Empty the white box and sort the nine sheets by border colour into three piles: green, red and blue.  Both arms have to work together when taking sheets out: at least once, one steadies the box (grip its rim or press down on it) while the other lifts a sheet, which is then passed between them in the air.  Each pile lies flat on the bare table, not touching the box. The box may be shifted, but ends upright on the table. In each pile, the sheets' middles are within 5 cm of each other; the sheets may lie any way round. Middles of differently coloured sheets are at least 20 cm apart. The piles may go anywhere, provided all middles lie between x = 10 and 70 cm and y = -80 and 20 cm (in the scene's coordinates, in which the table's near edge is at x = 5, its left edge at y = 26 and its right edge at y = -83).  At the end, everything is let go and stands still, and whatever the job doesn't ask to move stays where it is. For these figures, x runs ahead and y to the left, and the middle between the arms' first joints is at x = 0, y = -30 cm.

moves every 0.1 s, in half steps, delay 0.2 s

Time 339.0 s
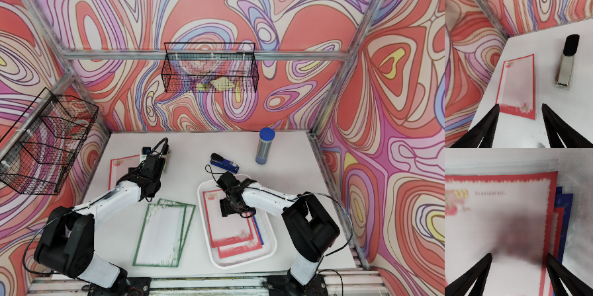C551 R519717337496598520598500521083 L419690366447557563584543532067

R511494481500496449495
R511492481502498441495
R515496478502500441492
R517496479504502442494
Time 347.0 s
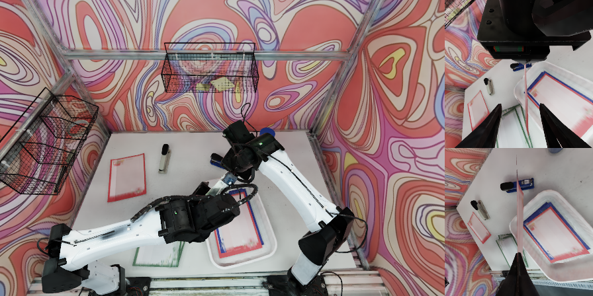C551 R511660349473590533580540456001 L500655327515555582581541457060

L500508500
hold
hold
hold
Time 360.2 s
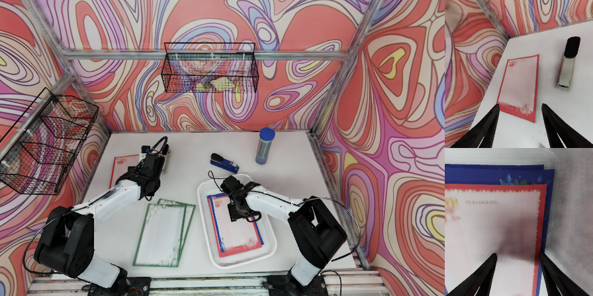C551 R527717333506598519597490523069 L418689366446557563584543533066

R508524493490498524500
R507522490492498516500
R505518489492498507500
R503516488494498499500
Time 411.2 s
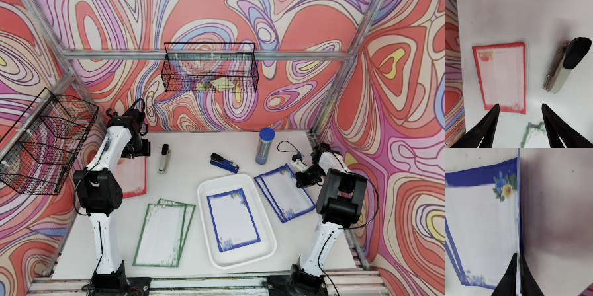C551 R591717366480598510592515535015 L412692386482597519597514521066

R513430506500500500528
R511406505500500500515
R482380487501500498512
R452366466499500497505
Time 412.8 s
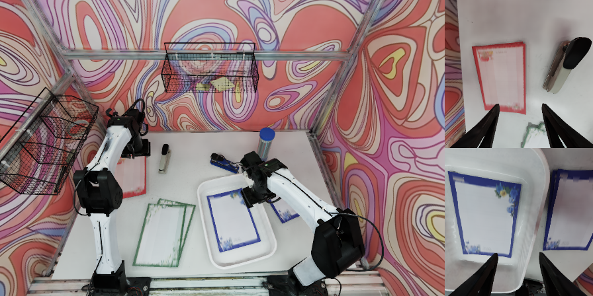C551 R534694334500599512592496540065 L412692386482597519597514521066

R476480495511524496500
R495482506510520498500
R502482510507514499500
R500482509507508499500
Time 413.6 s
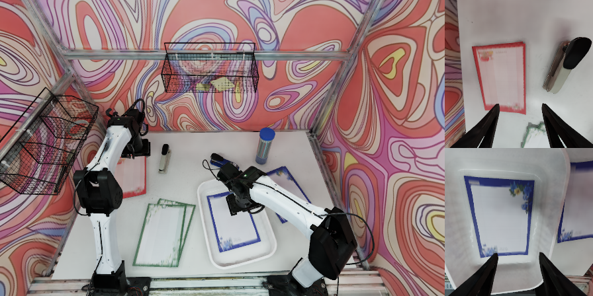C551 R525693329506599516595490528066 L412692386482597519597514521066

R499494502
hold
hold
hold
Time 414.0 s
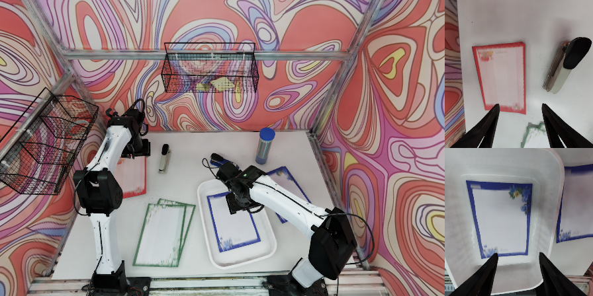C551 R524692330506598518596489527066 L412692386482597519597514521066

hold
R501532507
R503568512
R506616514
R505648518
R498624521
R491586522505498504500
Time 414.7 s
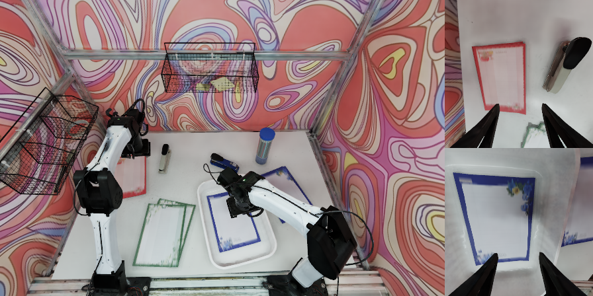C551 R526701329507598517595488528066 L412692386482597519597514521066

R484550523507498508500
R489540519505498507500
R498544508
R504548500
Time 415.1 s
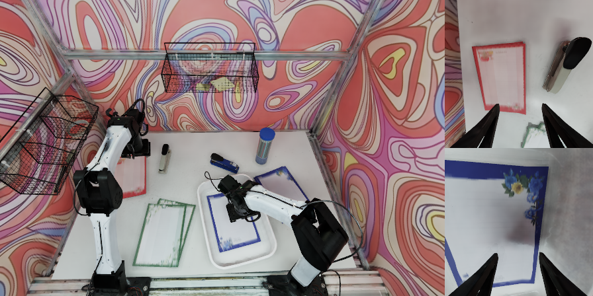C551 R525713331506598518596489527066 L412692386482597519597514521066

R505538498
R505528498
R507522499
R509520495
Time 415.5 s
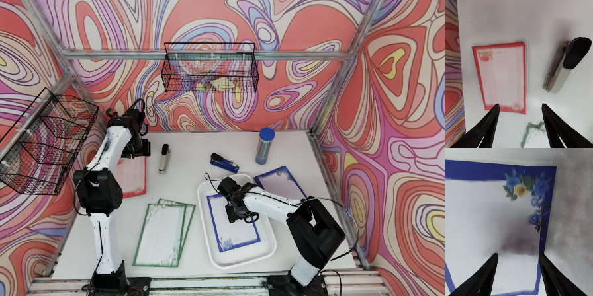C551 R524717332505598519596489527066 L412692386482597519597514521066

R510522494
R510522494
R510518494
R504512497
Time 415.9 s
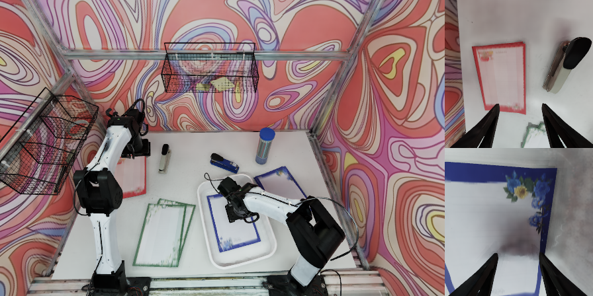C551 R524718332505598520596489527066 L412692386482597519597514521066

R502508496
R502508496
R502508496
R502508496
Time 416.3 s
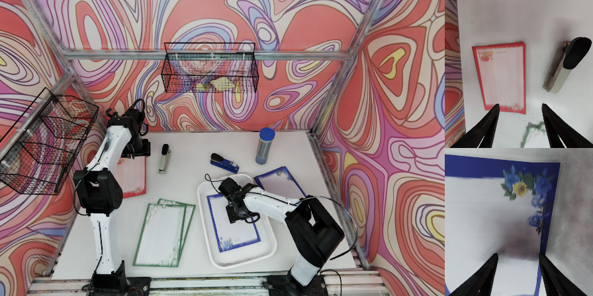C551 R525719332505598519595490528066 L412692386482597519597514521066

R502506496
R502508496
R502508496
R502506496
R502506496
R502506496
R502506496
R504506497
R504506497498500499513
R504506497498500499513
R496508494497500505518
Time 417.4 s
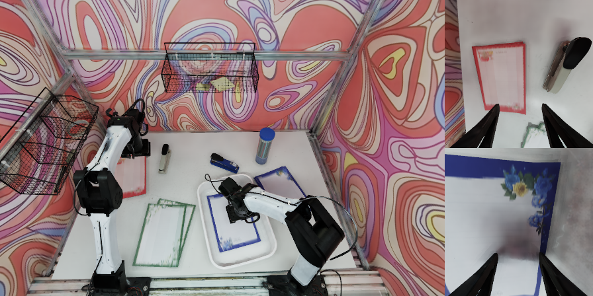C551 R525719332505598519595490528068 L412692386482597519597514521066

R490510493497500512511
R485510490496500513506
R481512489495498515500
R478510487493498514500
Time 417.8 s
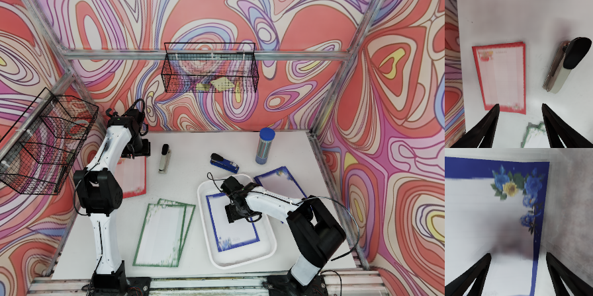C551 R526719333504598519596491526087 L412692386482597519597514521066

R480510486494498513500
R479510483494498508492
R479512483493498505491
R480512481494498504485
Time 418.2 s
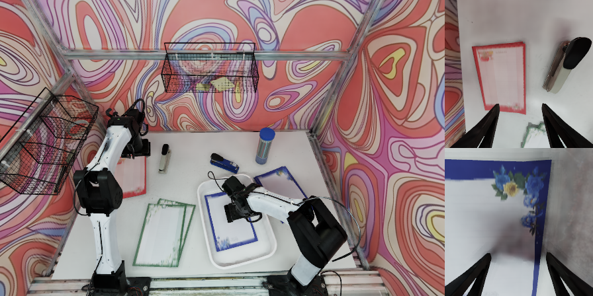C551 R524719333498598518596497526086 L412692386482597519597514521066

R478510481495498502490
R483504480499498484494
R487498480502500468500
R494494481507500454495
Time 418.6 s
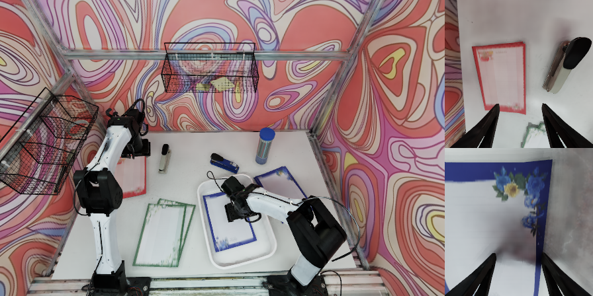C551 R522719333496598519596498527071 L412692386482597519597514521066

R504494482508502448495
R513494482508506446492
R517494484508506446494
R518500482506506456490
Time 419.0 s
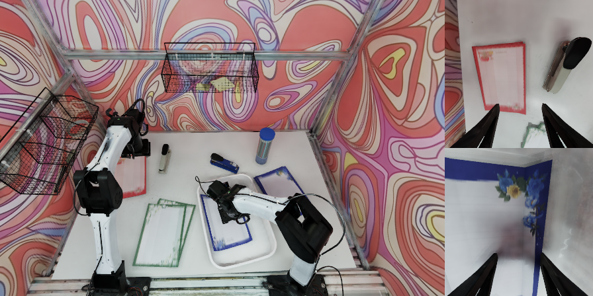C551 R518718333513596525594479529065 L412692386482597519597514521066

R519502485503506466493
R520508485497506492491
R522514486489506508494
R520518485483504530490
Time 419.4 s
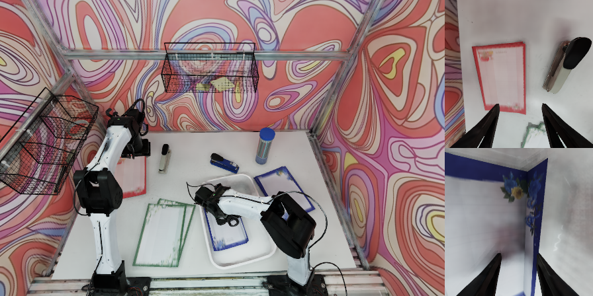C551 R516717332528591530589464528054 L412692386482597519597514521066

R520518485477504542493
R515518483475500548490
R502516481476496549493
R496512480481492535491
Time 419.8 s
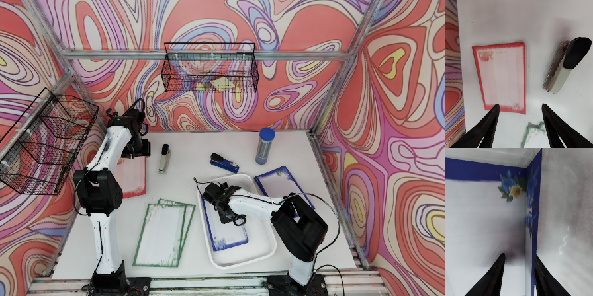C551 R518718333513596525595480525042 L412692386482597519597514521066

R494508479485492522494
R502504481488494505492
R513504482492494498494
R517502484493496496483
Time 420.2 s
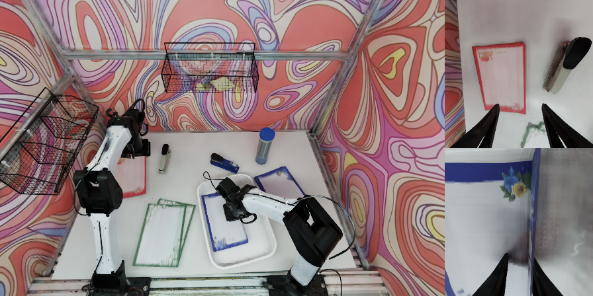C551 R519720333495598519597500526032 L412692386482597519597514521066

R519500485493496496485
R515500483493496496477
R511500481493496496483
R507482481495496497495
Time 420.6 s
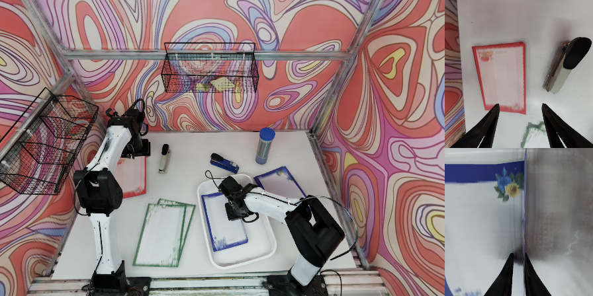C551 R521719333495598519597500526011 L412692386482597519597514521066

R504466482495496497500
R506424483493496501500
R505384485493496505500
R504338491493498519500
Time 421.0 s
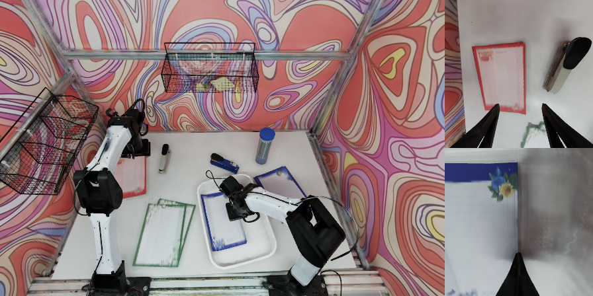C551 R521719333496598517596500526001 L412692386482597519597514521066

R504312495493498532500
R512306490490498539500
R513312478484496541500
R509330467482492538500
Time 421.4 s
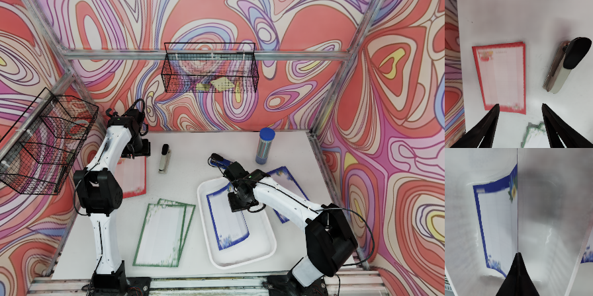C551 R522698334487598515596509526001 L412692386482597519597514521066

R506344461482490536500
R503394457485490526500
R500440458488492516500
R499474462489494508500
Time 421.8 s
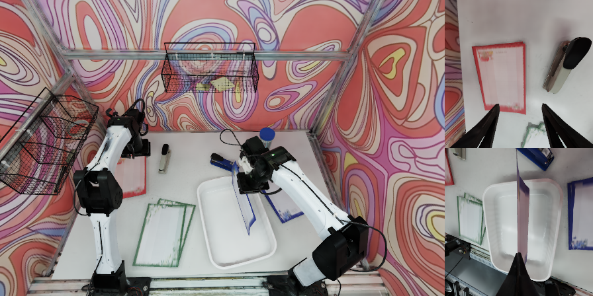C551 R523673337469594512593528524001 L412692386482597519597514521066

R498478472495496506500
R495476482499496506500
R494476484502496505500
R496476489504498506500
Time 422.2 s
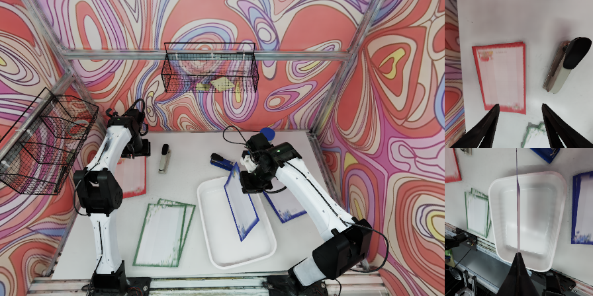C551 R524671333466594506592532524001 L412692386482597519597514521066

R496478494505498504500
R497480496505498504500
R498486499
R498496499
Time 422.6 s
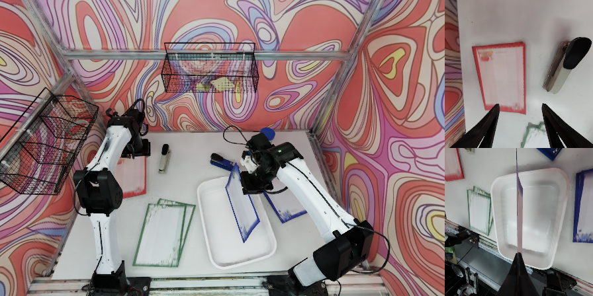C551 R524669332465593505591533524001 L412692386482597519597514521066

hold
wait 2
R527490518
R553478533499498502500
R595474557497494505500
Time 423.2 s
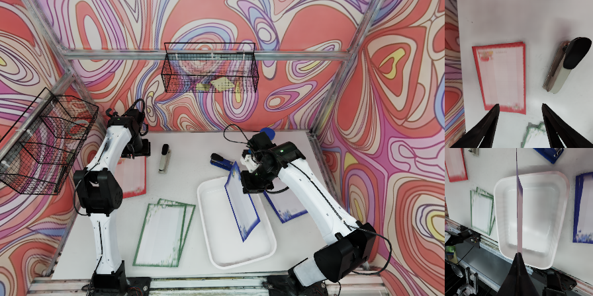C551 R524667332463593506590534526001 L412692386482597519597514521066

R621488570496490505500
R630526570493484505500
R625552563492478507500
R616574559493476510500
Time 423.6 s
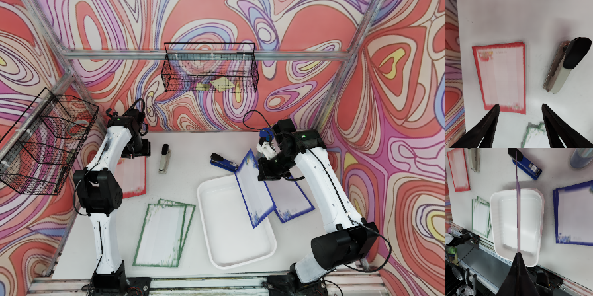C551 R540661343461591510590536524001 L412692386482597519597514521066

R610582562495476511500
R579596547494480508500
R553604533495482506500
R548604525497488501500
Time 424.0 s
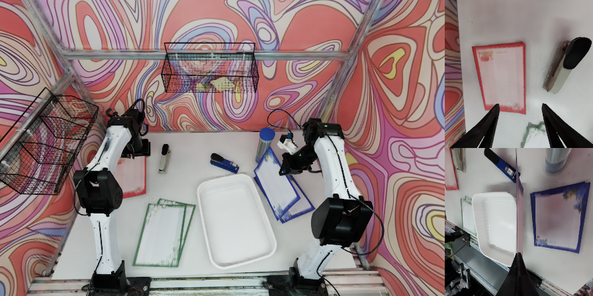C551 R561672353458590505588540527001 L412692386482597519597514521066

R558604528499490497500
R581602539502496492500
R598604541503498486500
R594610535503498479500
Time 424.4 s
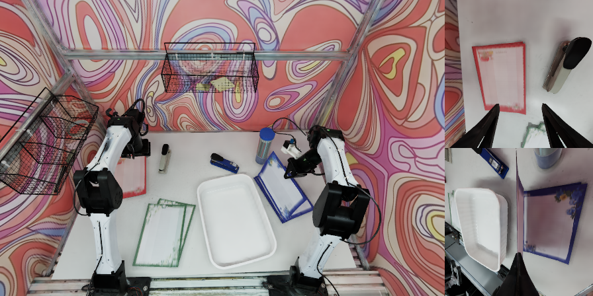C551 R569685358457590503586540533001 L412692386482597519597514521066

R583618527503498475500
R574624523505498471500
R571628523507498468500
R562614524505500471500
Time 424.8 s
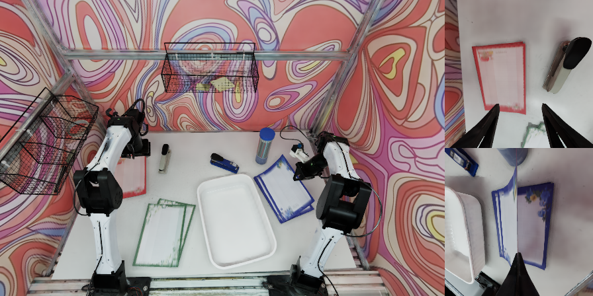C551 R582698363465593507589531534001 L412692386482597519597514521066

R556598523504500473500
R544568515502502481500
R530548506499502488500
R521536497496502494500
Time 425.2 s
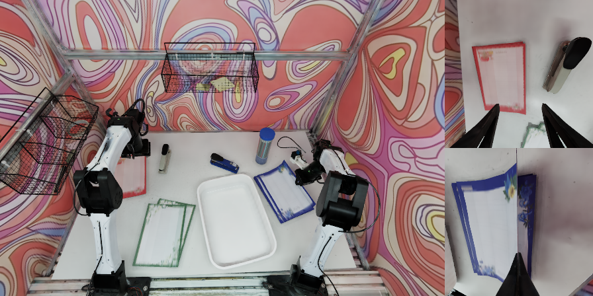C551 R588711366477597511591518537001 L412692386482597519597514521066

R515534492493504496500
R512534488492504498500
R511534486489504499500
R510530485489504499500
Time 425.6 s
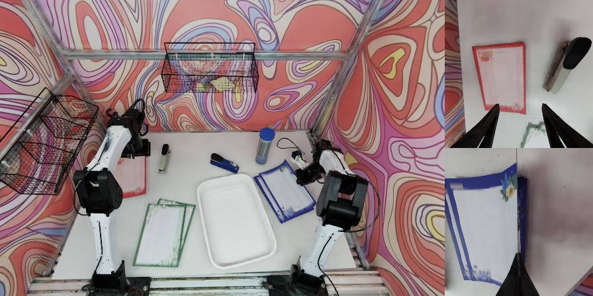C551 R590712368480597513592514538001 L412692386482597519597514521066

R505520489493502501500
R501508494
hold
hold
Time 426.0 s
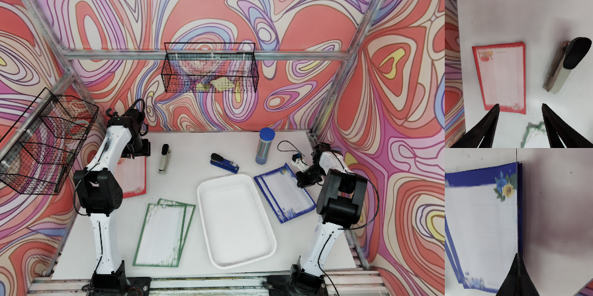C551 R591716366481598510592515536001 L412692386482597519597514521066

hold
R500496500500500500515
R502494501500500500515
R504482502500500500540
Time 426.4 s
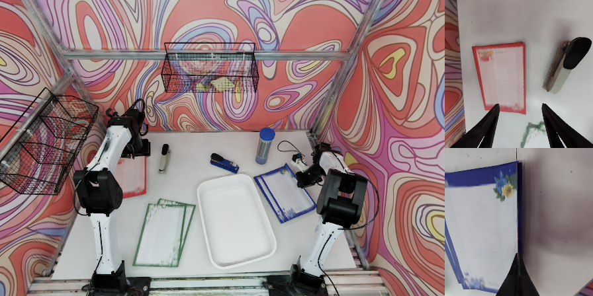C551 R591716366481598510592515536002 L412692386482597519597514521066

R507470504500500500530
R511450505500500500532
R510432507500500500517
R504400500500498500514
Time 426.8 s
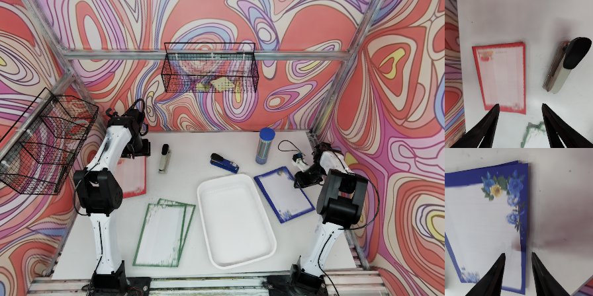C551 R592715366481598510592515535047 L412692386482597519597514521066

R499376493499498502506
R495386488497498501505
R493404483
R492440476
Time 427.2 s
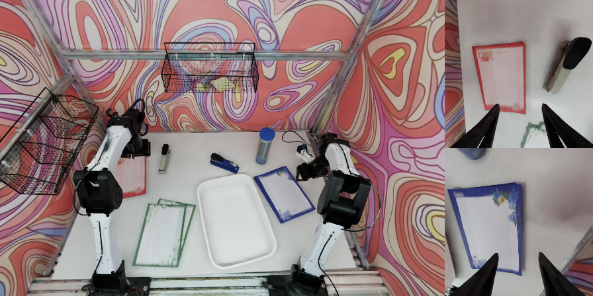C551 R594702369481598512593514535064 L412692386482597519597514521066

R491462478
R493474483
R495474491
R497474496
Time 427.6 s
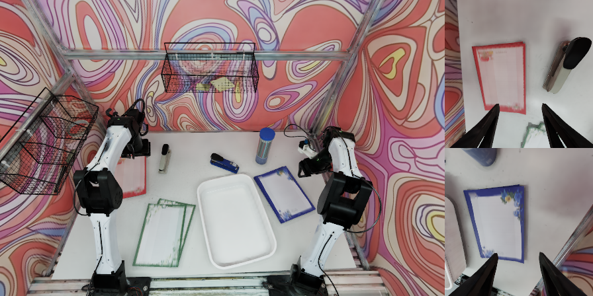C551 R593695368480598509593516535066 L412692386482597519597514521066

R498474499
R498474499505498498500
R499476502505498498500
R500482500
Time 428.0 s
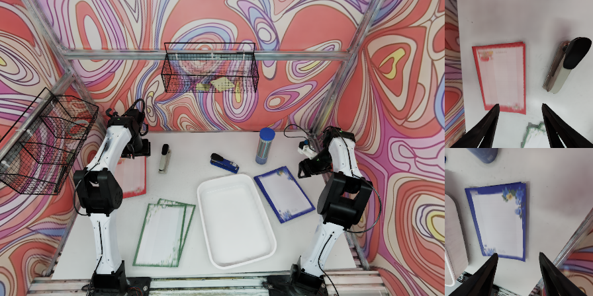C551 R593695367480598507592517534066 L412692386482597519597514521066

R499488502
hold
hold
hold
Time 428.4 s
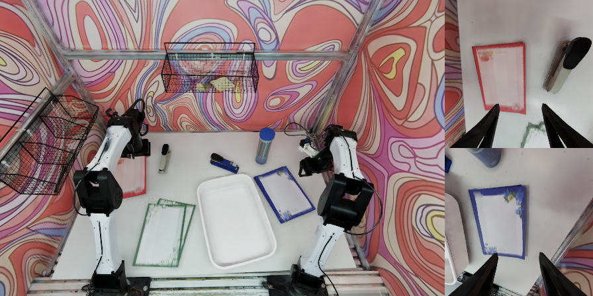C551 R593692367480598509592515535066 L412692386482597519597514521066

hold
hold
hold
hold
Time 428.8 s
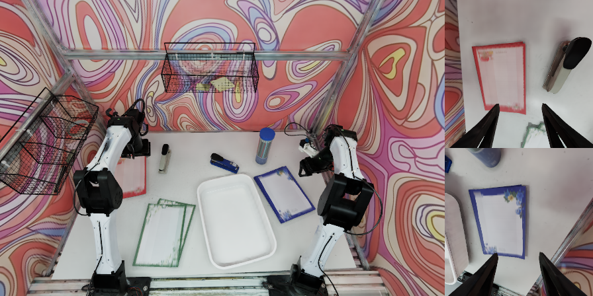C551 R593692367480598509592515535066 L412692386482597519597514521066

hold
hold
hold
hold
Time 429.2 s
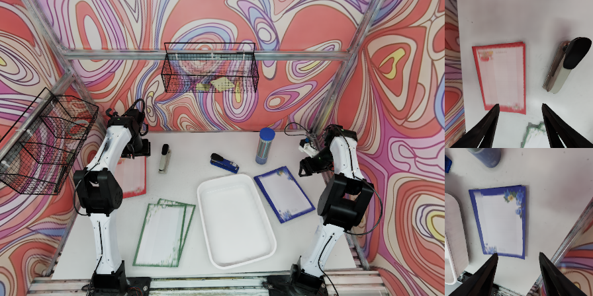C551 R593692367480598510592515535066 L412692386482597519597514521066

hold
hold
hold
hold
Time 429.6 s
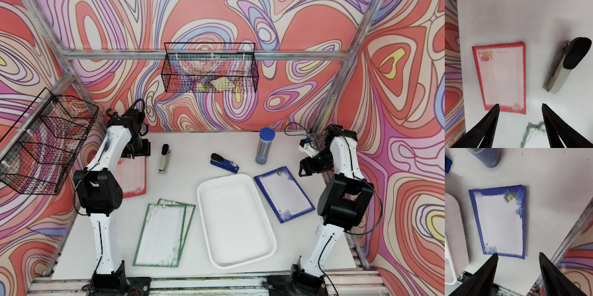C551 R593692367480598510592515535066 L412692386482597519597514521066

done
